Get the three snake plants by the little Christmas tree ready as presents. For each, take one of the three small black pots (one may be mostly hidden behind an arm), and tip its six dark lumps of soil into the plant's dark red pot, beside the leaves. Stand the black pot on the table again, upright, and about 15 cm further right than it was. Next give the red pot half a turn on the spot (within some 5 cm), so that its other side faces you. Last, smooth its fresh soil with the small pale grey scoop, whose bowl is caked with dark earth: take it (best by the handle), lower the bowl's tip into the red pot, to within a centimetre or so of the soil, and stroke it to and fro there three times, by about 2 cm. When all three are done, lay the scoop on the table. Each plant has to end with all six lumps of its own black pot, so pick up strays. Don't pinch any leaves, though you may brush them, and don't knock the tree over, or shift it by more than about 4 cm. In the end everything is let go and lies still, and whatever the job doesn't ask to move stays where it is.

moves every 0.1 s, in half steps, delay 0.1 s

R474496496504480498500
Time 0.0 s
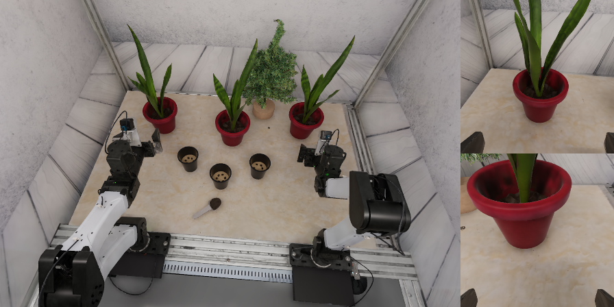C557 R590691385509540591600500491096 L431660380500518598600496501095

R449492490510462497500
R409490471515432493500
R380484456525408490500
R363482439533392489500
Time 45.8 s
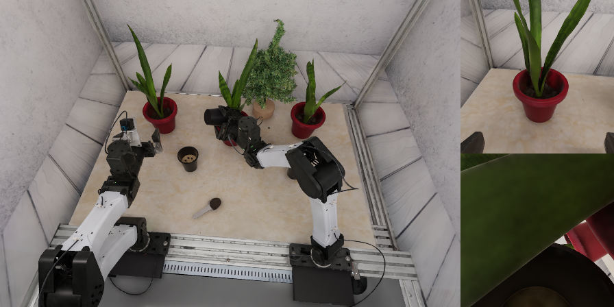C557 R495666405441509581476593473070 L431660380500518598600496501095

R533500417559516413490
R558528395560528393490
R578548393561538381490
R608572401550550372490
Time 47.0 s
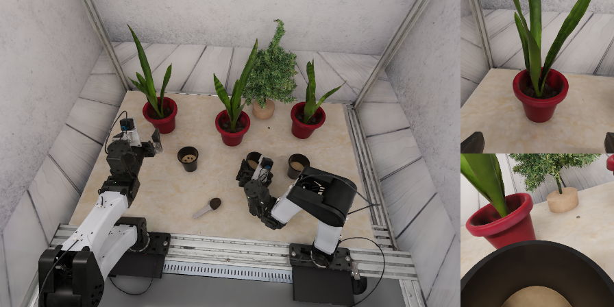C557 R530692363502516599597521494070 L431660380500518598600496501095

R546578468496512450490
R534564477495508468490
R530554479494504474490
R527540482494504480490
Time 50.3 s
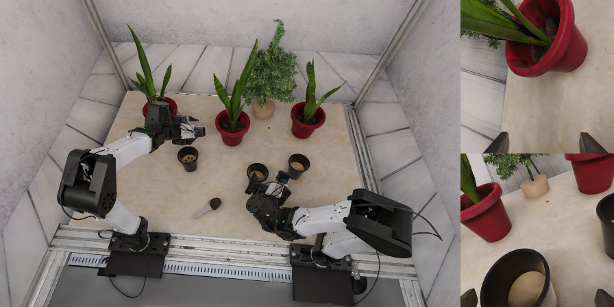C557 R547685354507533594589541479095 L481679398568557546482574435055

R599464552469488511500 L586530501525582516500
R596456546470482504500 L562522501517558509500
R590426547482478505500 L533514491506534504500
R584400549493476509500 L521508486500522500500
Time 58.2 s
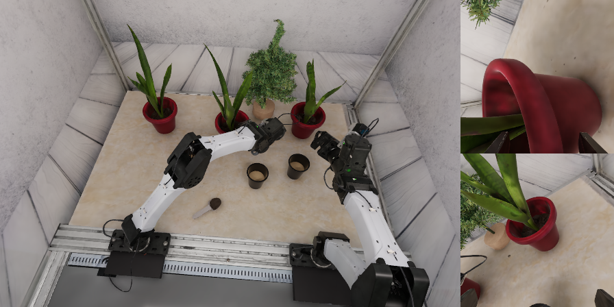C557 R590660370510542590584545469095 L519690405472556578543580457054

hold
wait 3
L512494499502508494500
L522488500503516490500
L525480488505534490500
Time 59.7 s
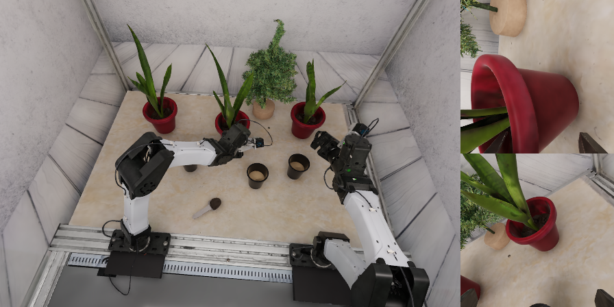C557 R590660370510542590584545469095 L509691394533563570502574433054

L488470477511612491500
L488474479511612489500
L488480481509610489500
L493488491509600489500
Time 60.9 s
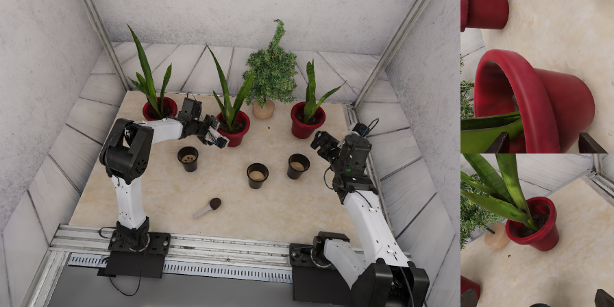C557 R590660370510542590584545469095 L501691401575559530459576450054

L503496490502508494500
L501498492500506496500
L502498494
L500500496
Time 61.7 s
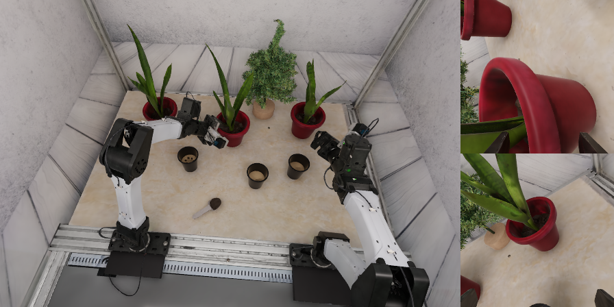C557 R590660370510542590584545469095 L501690401577558527459578452054

L498502498500500500460
L498504498500500500460
L500502498500500500474
L500504500500500502487
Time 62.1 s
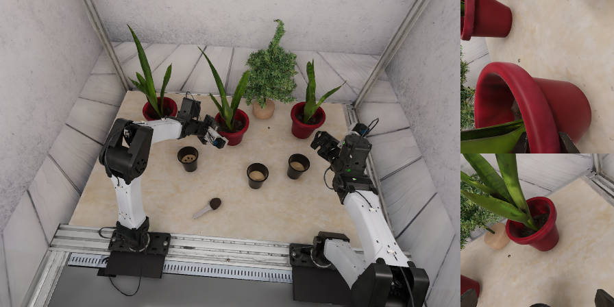C557 R590660370510542590584545469095 L501690400577557527459578452022

L500504500500500502487
L500504500500500502487
L499500510502488502490
L496496522504476502490
L498492524506456502490
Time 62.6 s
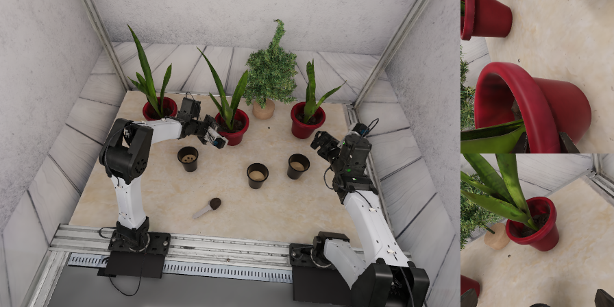C557 R590660370510542590584545469095 L501690401577557528461578451022

L500490526506438502490
L502490520504426502490
L501490518502418500490
L501494514500416500490
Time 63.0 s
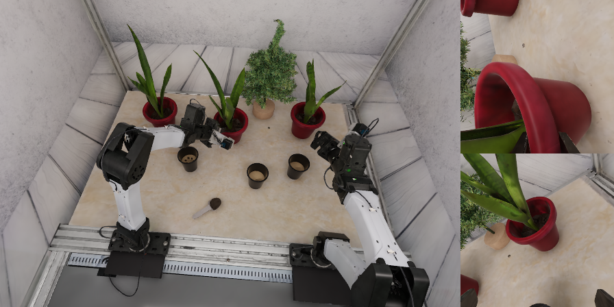C557 R590660370510542590584545469095 L504690400564558551475578443022

L501496510500416500490
L503498508500418500490
L502502504500420500490
L502504502500420502490
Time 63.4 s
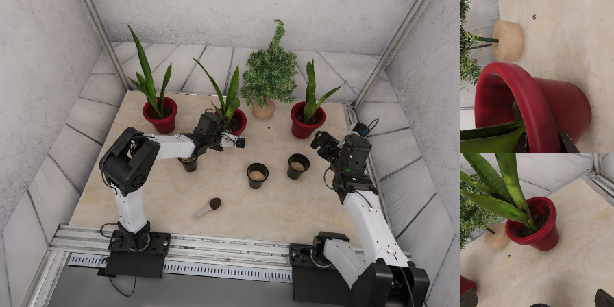C557 R590660370510542590584545469095 L506690400544558568493578438022

L504506504498422502490
L506508505498422504490
L504510506498424504490
L502510506498424506490
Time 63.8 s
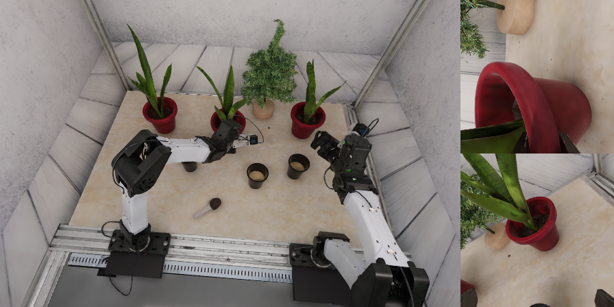C557 R590660370510542590584545469095 L510690399518559579512578439022

L500512504498426506490
L498512504501428508490
L496510502501430510490
L498508506503438508490
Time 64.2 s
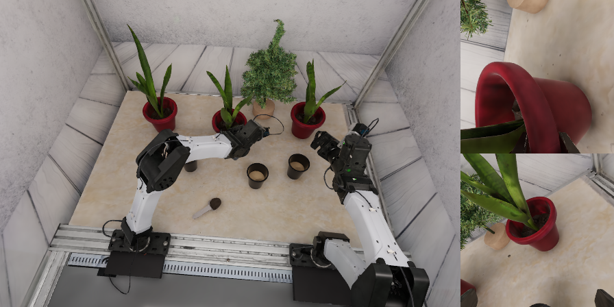C557 R590660370510542590584545469095 L515690401492559580531578445022

L501504508502446506490
L505502510504460502490
L511498513508474497490
L503498508508484499490
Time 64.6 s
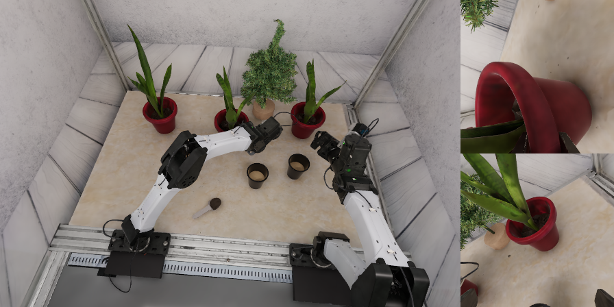C557 R590660370510542590584545469095 L519690404477560577543577453022

L498498504506490502490
L498498502506492502490
L498498502506494504490
L498498502506494504490
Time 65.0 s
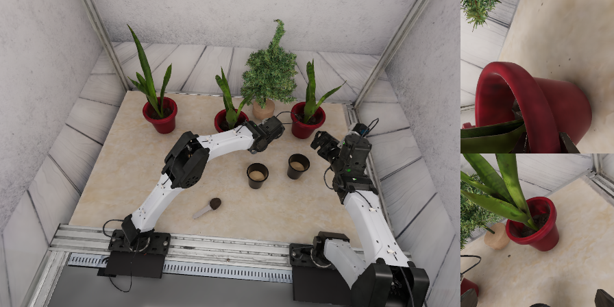C557 R590660370510542590584545469095 L519690404476560576545577454022

L500498502506496504490
L500498502506496504533
L498498502504498504533
L498498504504498502524
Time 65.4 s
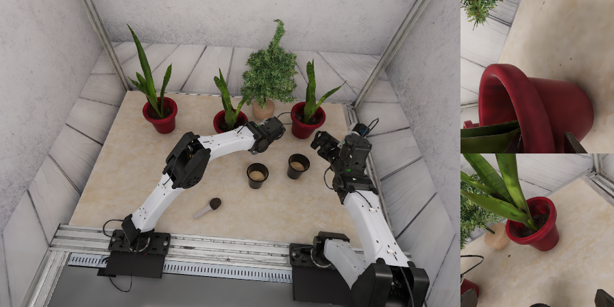C557 R590660370510542590584545469095 L519692404473558577543579455054

L500488502
L502482502
L504484502
L504486502
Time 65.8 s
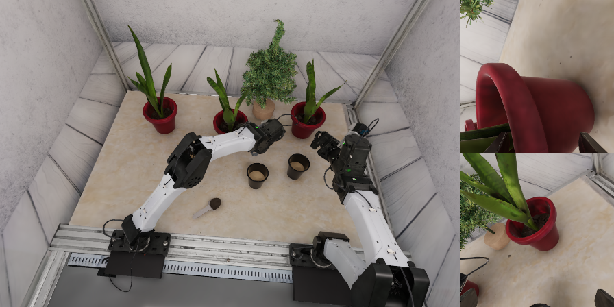C557 R590660370510542590584545469095 L519692404472557577543579457054

L502488500
L500490500
L500490500
L500492500
L500492500
L500492500
L500492500
L500492500
L500492500
L500492500
L500494500
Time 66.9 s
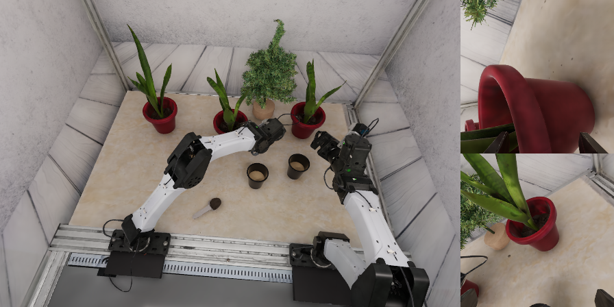C557 R590660370510542590584545469095 L519691404473557578544579457054

hold
hold
hold
hold
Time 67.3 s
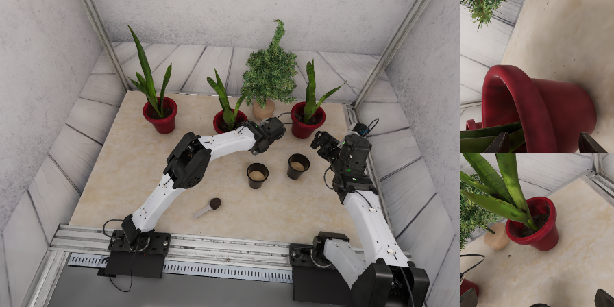C557 R590660370510542590584545469095 L519690405473557578544579457054

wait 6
L508496497502508498500
L516490497504514494500
L516476481504532494500
L522460468505546492500
L514452447503564492500
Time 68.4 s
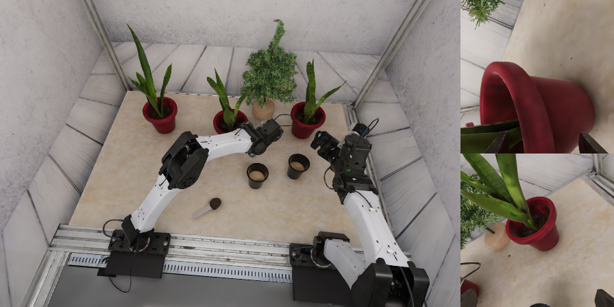C557 R590660370510542590584545469095 L517690401480557580540579453054

L515446441503576490500
L496462426497582482540
L483478417490584477540
L462504399477576466523
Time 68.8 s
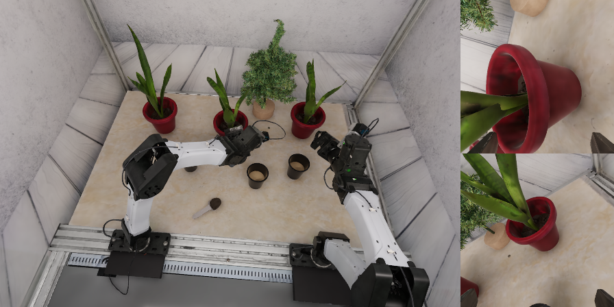C557 R590660370510542590584545469095 L509685385516562577525573436094

L449520390466564457500
L446532378458556447500
L449538366455550439500
L447544368452544434500
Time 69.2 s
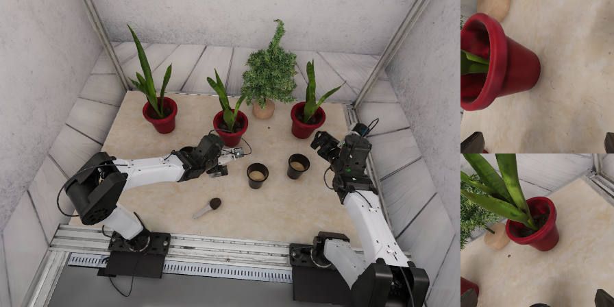C557 R590660370510542590584545469095 L492690366545568558526552419095

L445544370450538430500
L441538396450526424500
L437532417449518420500
L431512461461506415500
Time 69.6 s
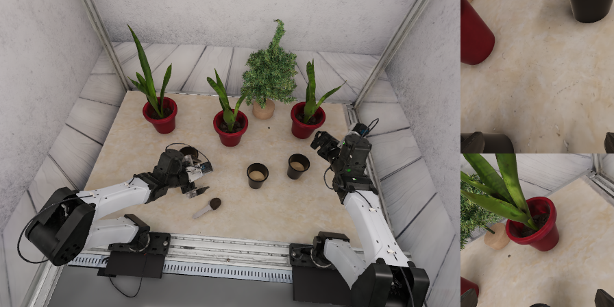C557 R590660370510542590584545469095 L477699354565563543536524410095

L427492494471498414500
L429466534495498418500
L431450560516502426500
L447446568536510443500
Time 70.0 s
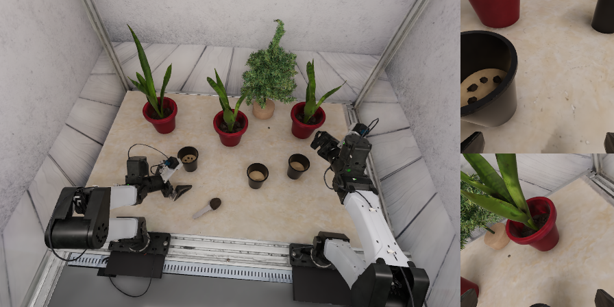C557 R590660370510542590584545469095 L459702359577543548556492417095

L462442575549516460500
L481452562544518476500
L491470541531516485500
L499482516519514490500
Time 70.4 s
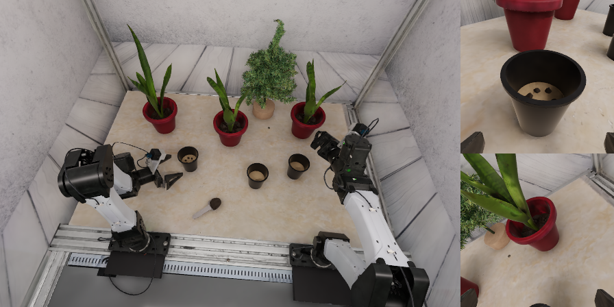C557 R590660370510542590584545469095 L453698370582523552554497416095

L504490502509512491500
L506494496505510492500
L505496494504508494500
L504500494502508494500
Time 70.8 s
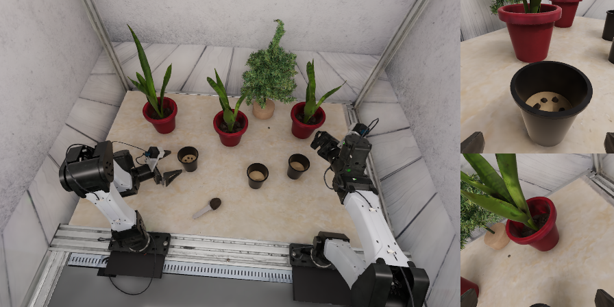C557 R590660370510542590584545469095 L453697371583521552553500415095

L503502492500508494500
L504502494500506494500
L504500496
hold
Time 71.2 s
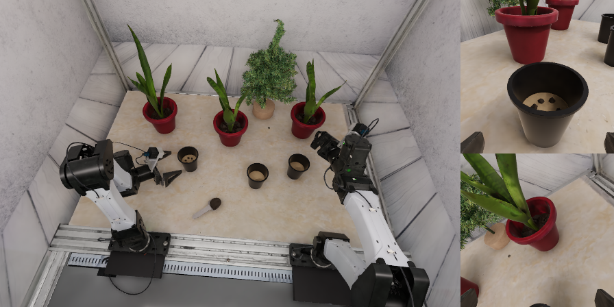C557 R590660370510542590584545469095 L454697370585519549550498414095

hold
hold
hold
hold
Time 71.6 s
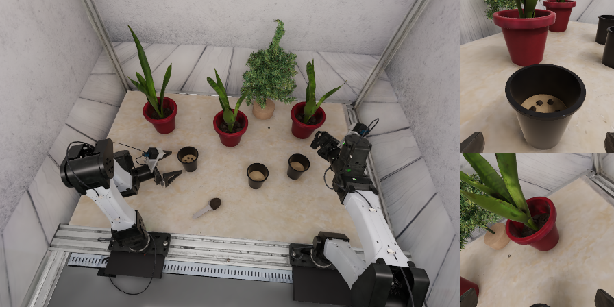C557 R590660370510542590584545469095 L454697370585518549550499413095

hold
L503500510504498502500
L503496518508496503500
L516502527508494503500
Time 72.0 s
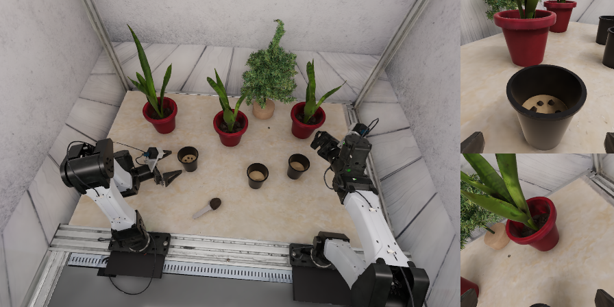C557 R590660370510542590584545469095 L454697371585517549550499414095

L529506534508492503500
L541516537504490504500
L546520542504488502500
L546516544504490502500
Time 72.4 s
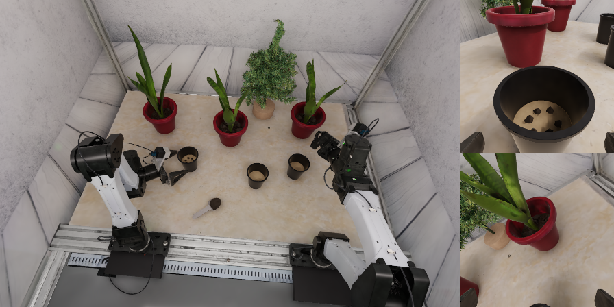C557 R590660370510542590584545469095 L463702373586518547549497413095

L544514545504490502500
L531506538504492502500
L522506526502494502500
L510504519502494502500
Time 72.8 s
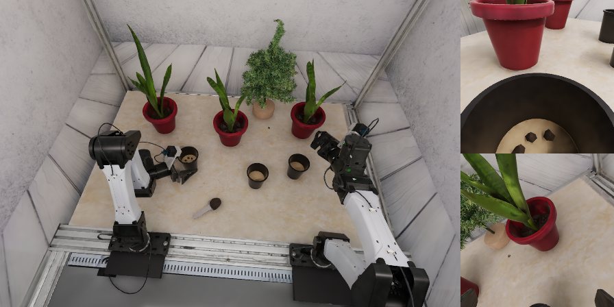C557 R590660370510542590584545469095 L469704376587518546548497412095

L503502514502494502500
L499502510502494502460
L499500510502494502460
L499502508502494502477
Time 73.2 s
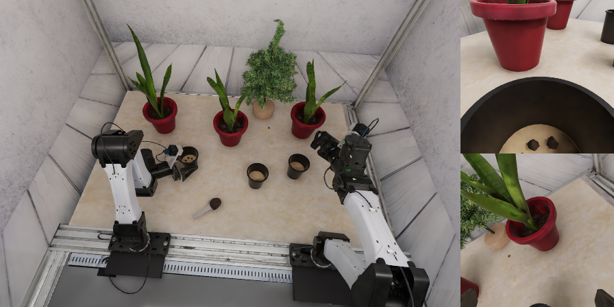C557 R590660370510542590584545469095 L469704377586518547548497413070

L499502508502494504485
L499502508502496504485
L498502506502496502485
L498496502494496500490
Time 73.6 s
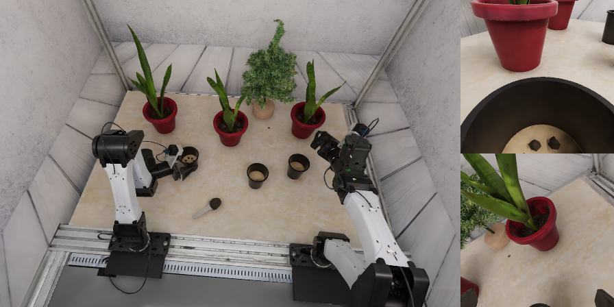C557 R590660370510542590584545469095 L469704377586518548549497413070

L498492498486496501490
L489460507480492496490
L479428514477488490490
L459398535468480475490
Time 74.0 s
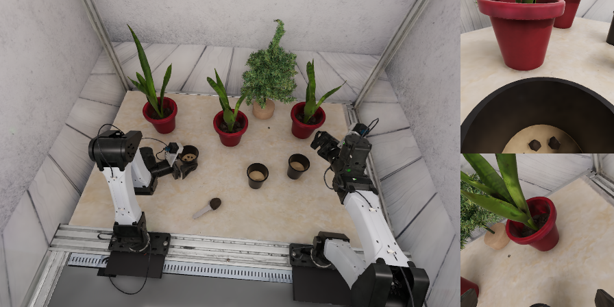C557 R590660370510542590584545469095 L468700379584521550552492415070

L440388553459472461490
L425398568431468441490
L423406568412470427490
L429416560393476414490
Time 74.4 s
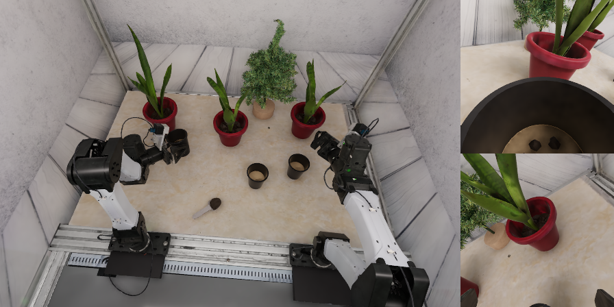C557 R590660370510542590584545469095 L455683392576516563562455436070

L434420548384482405490
L441422543390484405490
L445422543398486408490
L468432549426490428490
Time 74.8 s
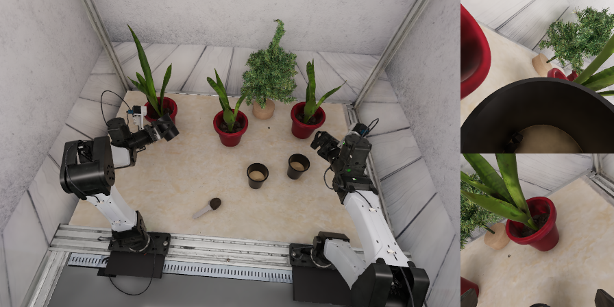C557 R590660370510542590584545469095 L445675401574516566542413475070

L486440555447492444490
L512468553471498466490
L528492550484502481490
L535498537495504490490
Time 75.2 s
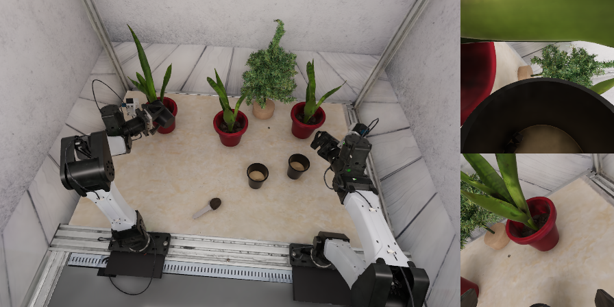C557 R590660370510542590584545469095 L445672411574516565522402498070

L528490528502506496490
L511472517510504497490
L501462514512502499490
L499464508514502499490
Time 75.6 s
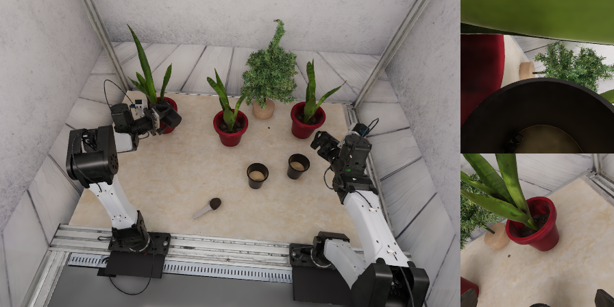C557 R590660370510542590584545469095 L448674413575516564521402501070

L501466508512502501490
L500466506512504501490
L500466506512504501490
L500470504512504501490
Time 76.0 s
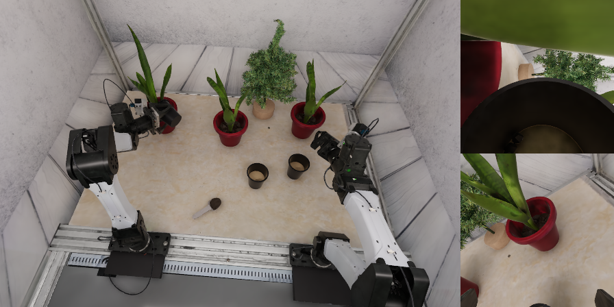C557 R590660370510542590584545469095 L448673414575515565521402499070

L502478500508504499490
L502484496506504500490
L502488496
L502490498
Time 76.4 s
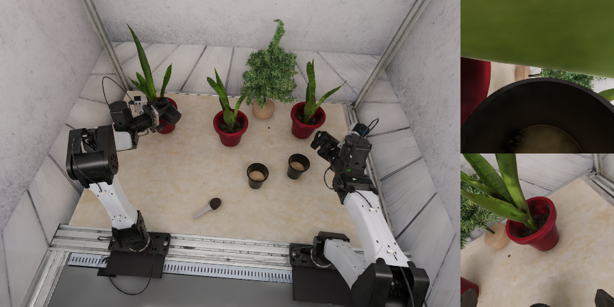C557 R590660370510542590584545469095 L448671414575514564521402496070

L502492498
L500494500
L500494500
L500496500
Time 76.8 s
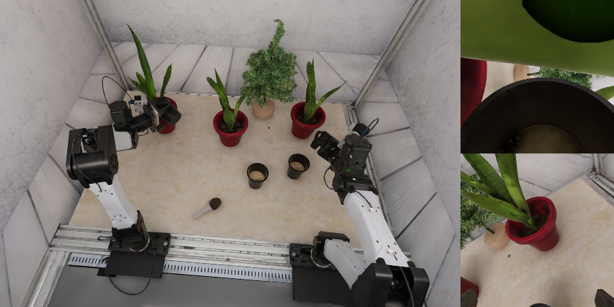C557 R590660370510542590584545469095 L448670414576513564521402495070

L500496500
L498496500
L498496500
hold
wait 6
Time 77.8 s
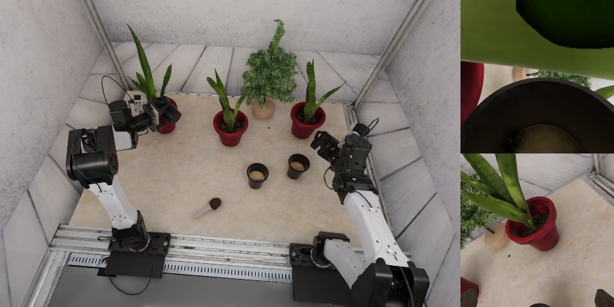C557 R590660370510542590584545469095 L448670414576513564521402495070

hold
L500502500492498495490
L498502502485498489490
L495502508472496478490
L491502515462494471490
L489504517453494464490
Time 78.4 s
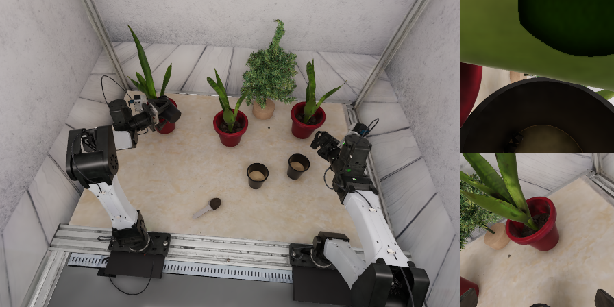C557 R590660370510542590584545469095 L448668415576512564514401502070

L487510519446494458490
L483516517442494457490
L481522518440494457490
L481530518442494459490
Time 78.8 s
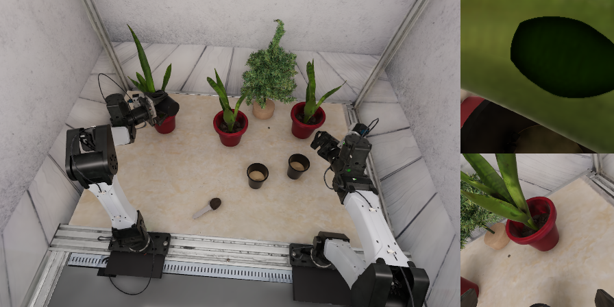C557 R590660370510542590584545469095 L446663418576510564493403523070

L483536515445494462490
L485540513456496471490
L485540511464496481490
L489542509473496488490
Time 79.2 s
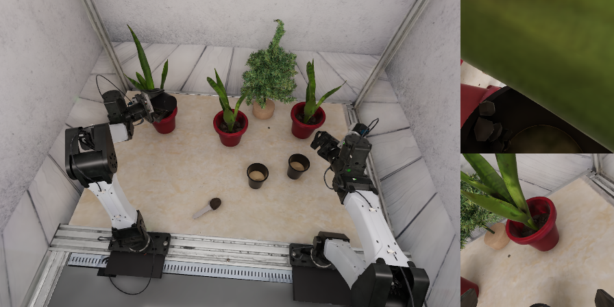C557 R590660370510542590584545469095 L445662419576509564482408535070

L491544507479496492490
L493546507481498493490
L493544507484498495490
L493544507484498495490
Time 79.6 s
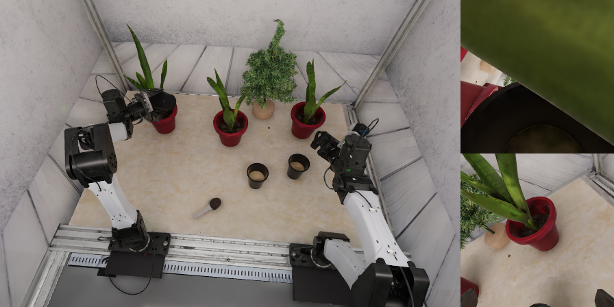C557 R590660370510542590584545469095 L444662420576510564480410538070

L492540505486498495490
L494526502490498497490
L498510500
hold
